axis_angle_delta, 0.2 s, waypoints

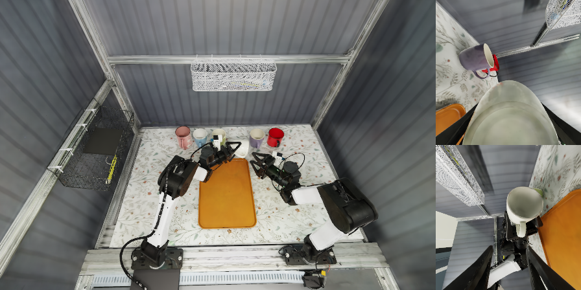R 375 -113 178, 74 67 -6, -12 5 -99, 50. L 474 -49 136, 48 -87 5, -22 -6 97, 79. Camera -124 61 901, 63 -1 -78, -2 -100 -1

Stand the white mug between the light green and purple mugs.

right rotation: -0.75 -0.66 0.06 0.1; gripper: 5.0
left position: -0.1 -0.5 3.0; rotation: -0.60 -0.79 -0.13 5.5; gripper: 3.8
